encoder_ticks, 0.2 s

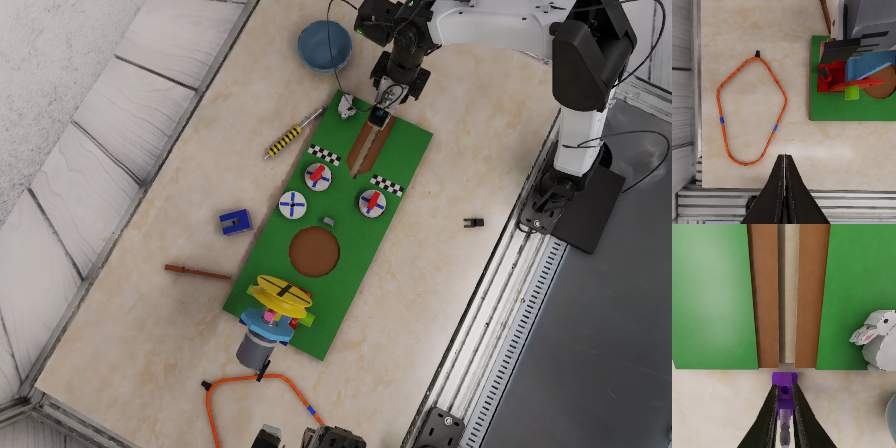R joints -5 119 88 -61 -10 -95, 382 -308 42, -1 17 -98, 100 0 -1, 15. L joints -2 63 62 -66 0 -3, 242 301 195, 41 0 -91, 2 -100 1, 0. Camera 318 72 845, 6 -12 -99, -89 -46 0
1996,3398,3044,1359,1939,962,15,2027,2760,2755,1301,2043,2016,0

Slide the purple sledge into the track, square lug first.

2001,3398,3047,1360,1940,966,0,2027,2760,2755,1301,2043,2016,0
